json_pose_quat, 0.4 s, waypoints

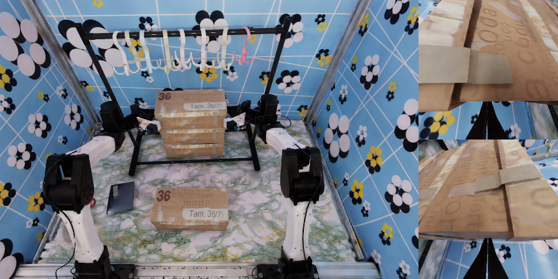R 566 -120 250, 53 84 -13, 21 2 98, 0. L 552 176 251, 66 -74 -13, -19 -1 -98, 0. Camera -118 -51 879, 64 1 -77, 0 -100 -1
{"right": {"position": [0.566, -0.120, 0.250], "rotation": [0.131, 0.268, 0.701, 0.648], "gripper": 0.000}, "left": {"position": [0.552, 0.176, 0.251], "rotation": [0.187, -0.317, 0.680, -0.634], "gripper": 0.000}}

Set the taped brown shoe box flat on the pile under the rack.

{"right": {"position": [0.568, -0.130, 0.250], "rotation": [0.139, 0.266, 0.697, 0.651]}, "left": {"position": [0.550, 0.180, 0.251], "rotation": [0.197, -0.319, 0.674, -0.636]}}
